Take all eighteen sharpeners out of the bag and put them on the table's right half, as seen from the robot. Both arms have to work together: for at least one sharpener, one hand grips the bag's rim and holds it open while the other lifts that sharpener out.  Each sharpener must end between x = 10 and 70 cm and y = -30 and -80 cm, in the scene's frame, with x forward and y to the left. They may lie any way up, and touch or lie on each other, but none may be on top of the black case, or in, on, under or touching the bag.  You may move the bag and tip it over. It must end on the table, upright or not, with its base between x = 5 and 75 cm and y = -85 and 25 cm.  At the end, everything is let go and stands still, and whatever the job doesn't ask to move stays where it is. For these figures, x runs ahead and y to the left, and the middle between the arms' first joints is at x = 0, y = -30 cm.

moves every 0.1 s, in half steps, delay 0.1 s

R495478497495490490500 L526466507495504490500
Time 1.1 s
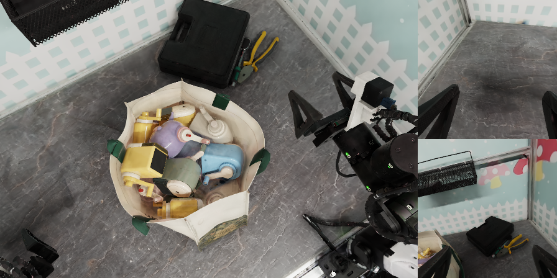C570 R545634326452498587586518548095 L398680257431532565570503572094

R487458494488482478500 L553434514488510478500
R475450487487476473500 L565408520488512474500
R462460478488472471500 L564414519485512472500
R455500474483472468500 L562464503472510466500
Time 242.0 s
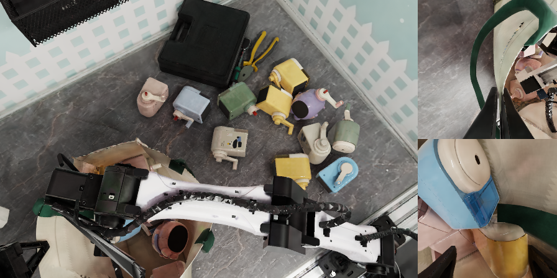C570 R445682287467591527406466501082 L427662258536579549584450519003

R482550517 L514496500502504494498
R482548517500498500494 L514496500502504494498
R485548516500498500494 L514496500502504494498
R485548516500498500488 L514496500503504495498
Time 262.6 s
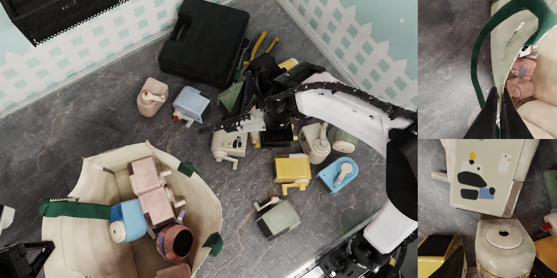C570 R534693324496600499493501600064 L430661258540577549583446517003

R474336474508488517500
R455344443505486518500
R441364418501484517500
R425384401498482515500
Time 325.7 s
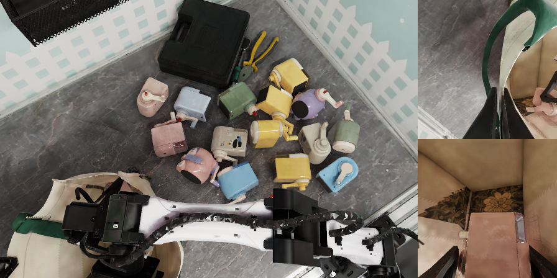C570 R461677231486564425597495477077 L415661251529587539594467503003

R496498502 L510500495
R496498502 L510500495
R496498502 L509500494
R496498502 L509500494
R496498502 L509500494
R496500502 L509500494
R496500502 L509500494
R496500502 L508502495
R496500502 L508502495
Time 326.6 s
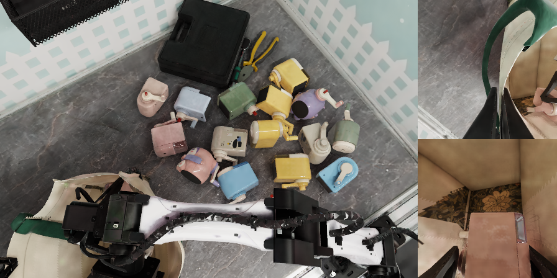C570 R461676231486564424597494477077 L415661250529587539594467503003

R496502502 L508502495
R496504502 L506502494
R496504502 L505502496
R494504501 L505502496
R494504501 L504502498
R496504502 L502502497
R496504502 L502502497
R497504501 L502502497
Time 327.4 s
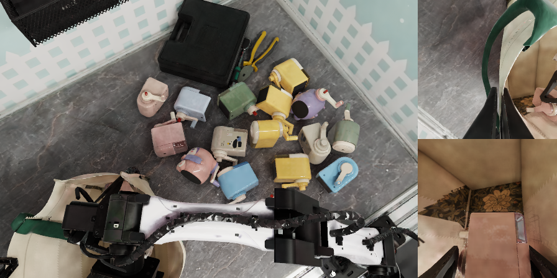C570 R461676231485564424597495477077 L415661250530587539594467503003

R497504501 L502504497
R499504502 L502504497
R499504502 L502504497
R499504502 L501504498
L501504498
L501502498
R499492513510494511500 L501502498
R497482524519486522500
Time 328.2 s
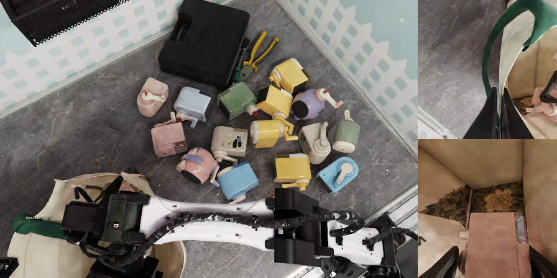C570 R460676231485564425598497478077 L415661250530587539594467503003

R499470532526480530500
R504464535530476535500
R511462538531474534500
R514454542532474535500
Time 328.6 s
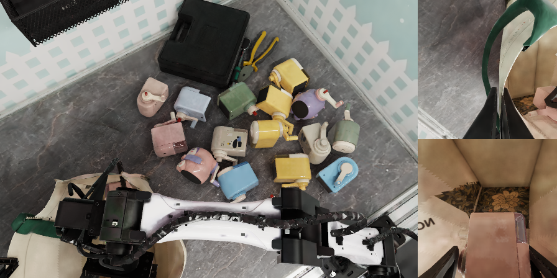C570 R459672235481570431598516489077 L415660250530587539594466503003

R515442540533472537500
R518438540535472539500
R524434537536470537500
R527432536536470537500
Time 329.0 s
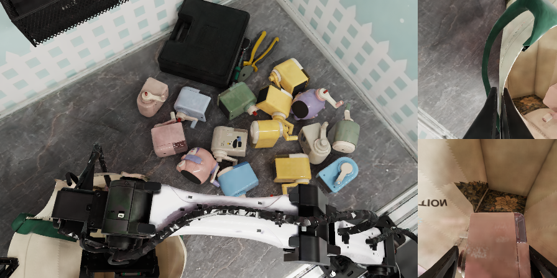C570 R460664239477575438595532504077 L415660250530587539594466503003

R531430536537470535500
R537426535537470535500
R544422535537470535500
R550418534537468535500
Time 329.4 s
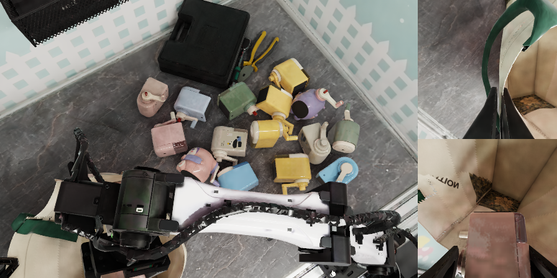C570 R464652243471580447584548526077 L415660250530587539594466503003

R557418534538468533500
R563422535538468533500
R571428538537468531500
R578434537538466529500
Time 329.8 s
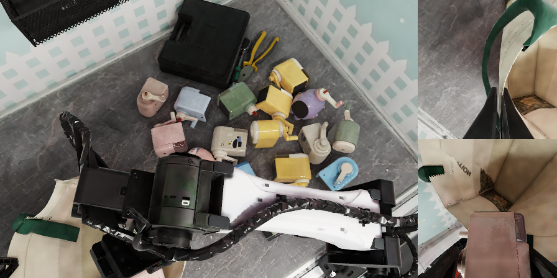C570 R472639246464581454570556544077 L415660250530587539594466503003

R582454538537466523500
R584474536537466521500
R563494531529474514500
R563506531529472514500
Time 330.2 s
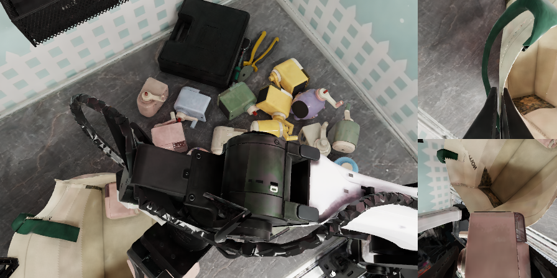C570 R485628251458582461553557563077 L415660250530587539594466503003

R564514533530470516500
R548518528525476513500
R543526529528472520500
R538540529530468524500
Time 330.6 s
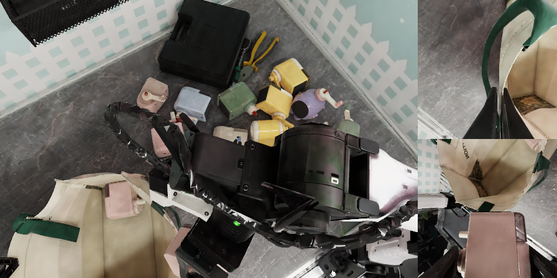C570 R497629254458584465541552575077 L415660250530587539594466503003

R529544525527474517500
R519550526528474520500
R510558525527470524500
R510566525525474520500
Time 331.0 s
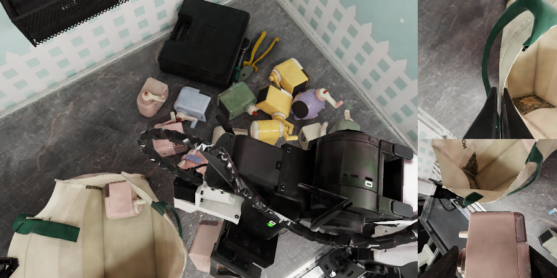C570 R505635256457584467527546585077 L415660250530587539594466503003

R506570525527474522500
R498572522529472525500
R496574521527474524500
R491578522527474524500
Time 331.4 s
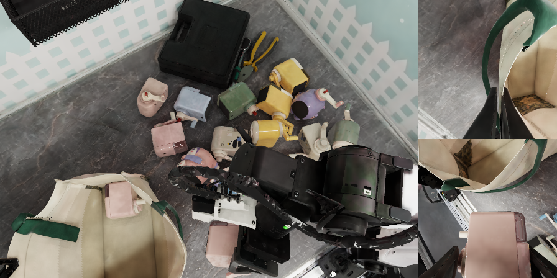C570 R511648258456584470510538592077 L415660250530587539594466503003

R484580521529474525500
R484582521529474525500
R484584518529474525500
R481582519531474526500
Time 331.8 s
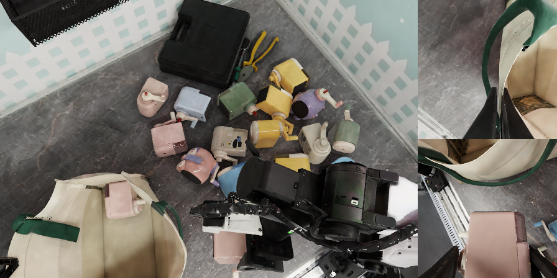C570 R513660259453584472497530595077 L415660250530587539594466503003

R479580518531476526500
R478582519531476526500
R478584517532476528500
R476580516531476526500
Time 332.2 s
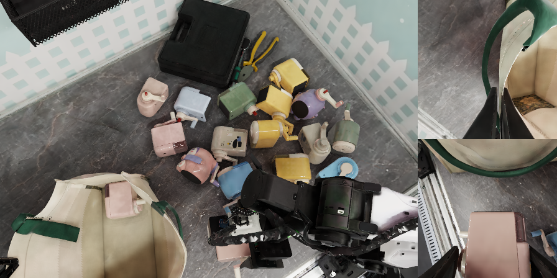C570 R514674260450583475483518597077 L415660250530587539594466503003

R475552513524482522500
R473538513520488520500
R474536512515492517500
R483550508512494510500
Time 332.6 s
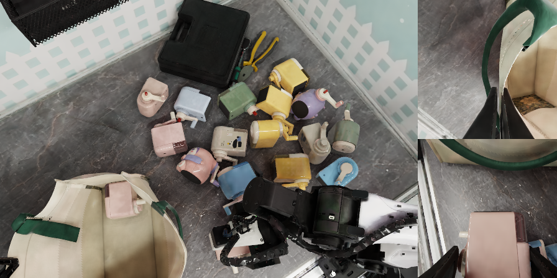C570 R512683261444581479473506596077 L415660250530587539594466503003

R490552505510494506500
R490544505508494505500
R491532504507496507500
R491530504506498506500
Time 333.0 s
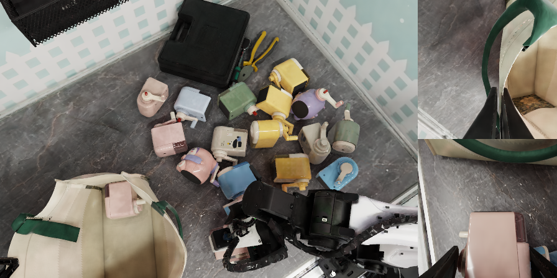C570 R512688261444580480471504596077 L415660250530587539594466503003

R493532503505498503500
R494534501
R497536501
R499530502
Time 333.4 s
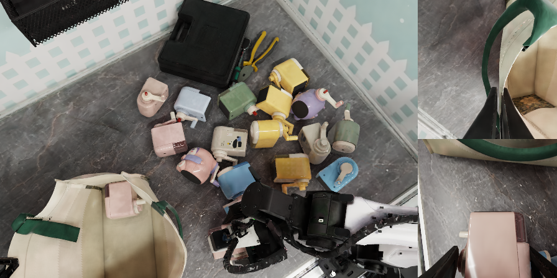C570 R511691262443580480470502595077 L415660250530587539594466503003

R499526502
R497524501
R500522500503500499518
R503524499503500499518
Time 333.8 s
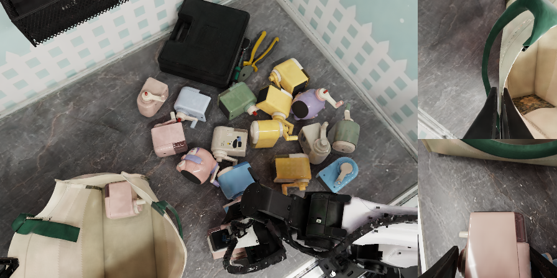C570 R510692262442579481470501595080 L415661250530587539594466503003

R503522499501500498512
R507526500
R510526499
R511528498
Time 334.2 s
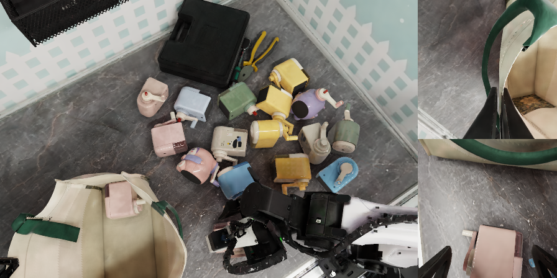C570 R509691262441578481470500595094 L415661250530587539594466503003

R511524498
R506516499
R502506501
hold
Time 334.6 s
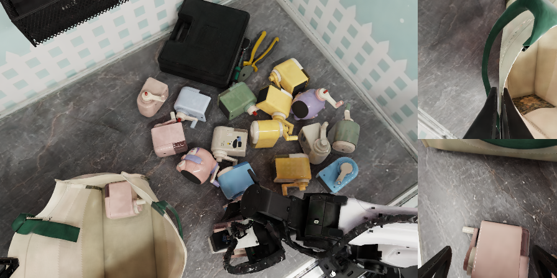C570 R511694262443579480470502595094 L415661250530587538594466503003

hold
hold
hold
R517458503501504498500
R530414509
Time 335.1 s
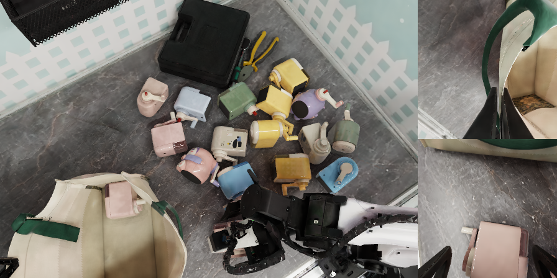C570 R511694262443580481470501595094 L415661250530587538594466503003

R531374510500522500500
R525356513497536501500
R519370507493550493500
R513386501488556485500
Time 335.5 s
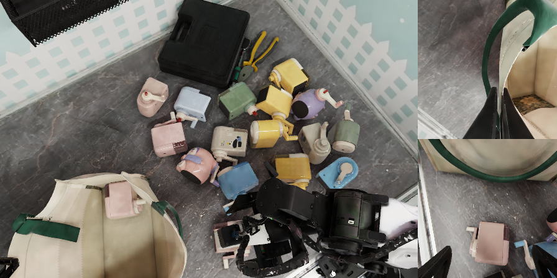C570 R512675263437576488478497597094 L415661250530587538594466503003

R488392497488562485500
R468390499490566486500
R443400500491570487500
R431406501492572490500
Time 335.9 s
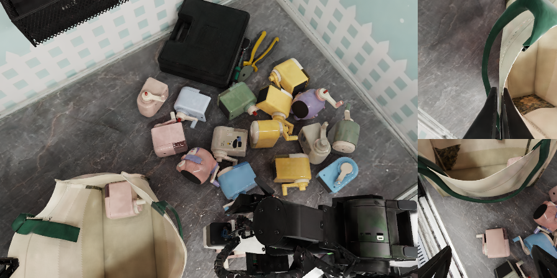C570 R507656259438578498499502600094 L415661250530587538594466503003

R430426506494568494500
R437442510496564495500
R445454512498558496500
R440466512499554497500
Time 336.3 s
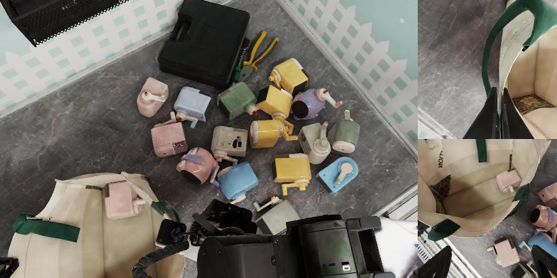C570 R491644256443581514529504596094 L415661250530587538594466503003

R434474510500552500500
R436482512500550500500
R436496512502550501500
R435506513502550501500
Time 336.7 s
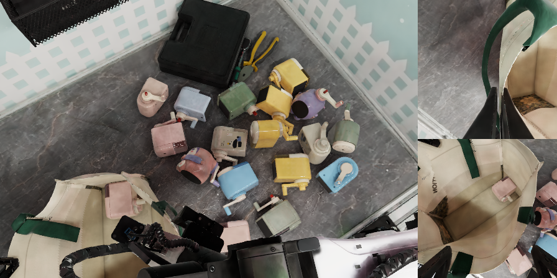C570 R479642255447581524545504589094 L415661250530587538594466503003

R440512512502546501500
R443524516503546502500
R449534517503548502500
R453538518505546503500
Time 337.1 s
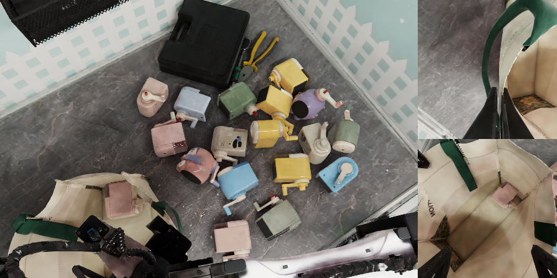C570 R467647255452581533562504579094 L415661250530587538594466503003

R458548521504546505500
R465556525504546505500
R468556527504546505500
R472560532505546508500
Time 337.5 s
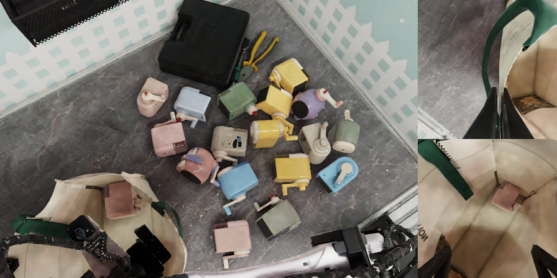C570 R458657255460581542575504566094 L415661250530587538594466503003

R480564539506546506500
R486566545506546506500
R487568551505546508500
R491568556503546507500
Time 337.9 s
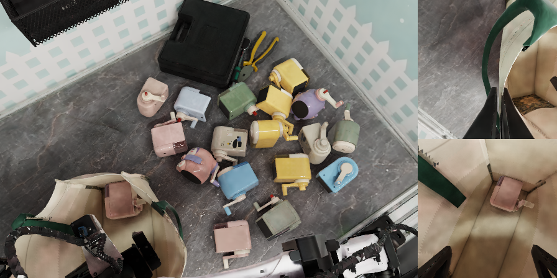C570 R454672257469581549587504549094 L415661250530587538594466503003

R492562561505544508500
R494542555505536508500
R497532550506532506500
R498522544507528507500
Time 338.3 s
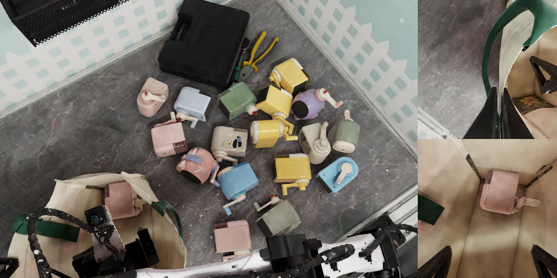C570 R453683263477581553594504535094 L415661250530587538594466503003

R499520542507526507500
R504524543508524503500
R504522543506522502500
R504518538506520502500
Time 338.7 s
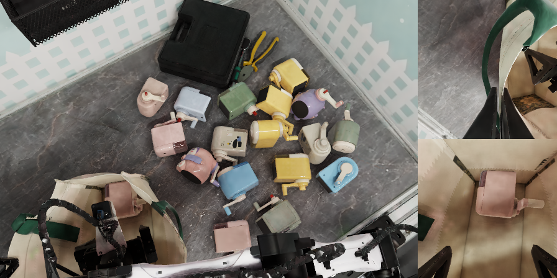C570 R453686265479581555596506528094 L415661250530587538594466503003

R504512535506518502500
R503508533508516503500
R503508533508514503500
R505510534509514501500
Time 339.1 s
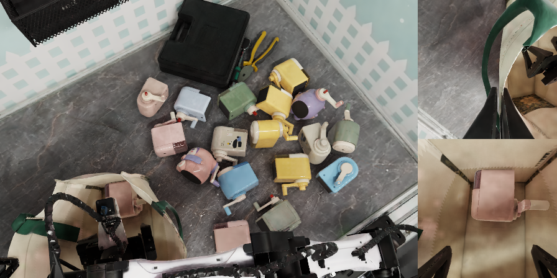C570 R453689267481581555597507522094 L415661250530587538594466503003

R506510532508514498500
R507510530509512496500
R508504529508510498500
R512498526508508495500
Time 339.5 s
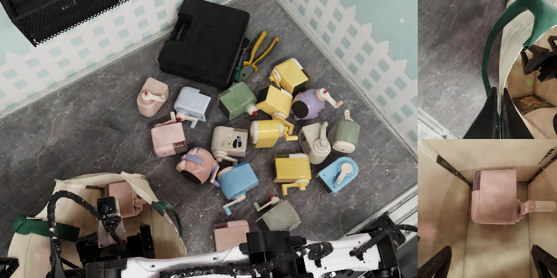C570 R452691268481581556598509520094 L415661250530587538594466503003

R512494526509508496500
R512494526508508498500
R511494524507506497500
R508498517504504498500
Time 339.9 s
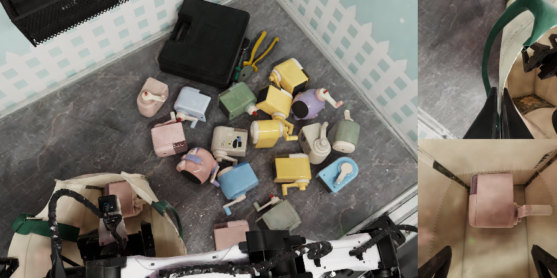C570 R452691270483580558598508518094 L415661250530587538594466503003

R506498506
R503500499
hold
R498500496
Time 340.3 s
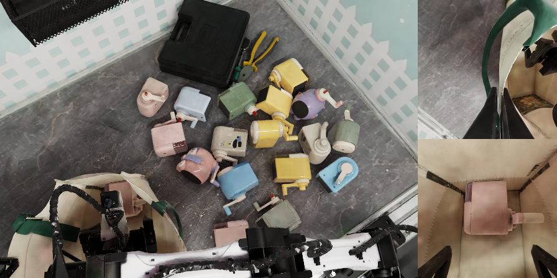C570 R453691272485579559598507517094 L415661250530587538594466503003

R498500496
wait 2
R497520517501500498500
R494540536503502499500
R492556547
R492568554
R488556545
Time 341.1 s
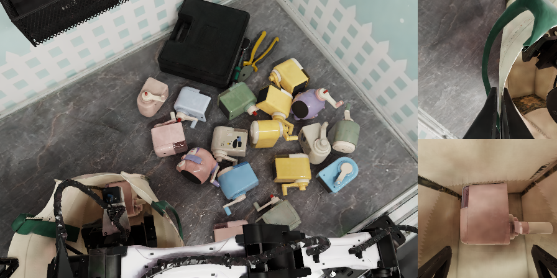C570 R453695276486579560599507515094 L415661250530587538594466503003

R486544529
R489528514
R493522507
R497518505
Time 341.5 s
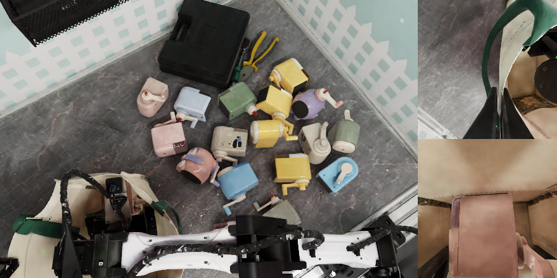C570 R451700281485578560599507515094 L415661250530587538594466503003

R501518506
R502518504499498497494
R504518505500498496494
R504516505500498496488
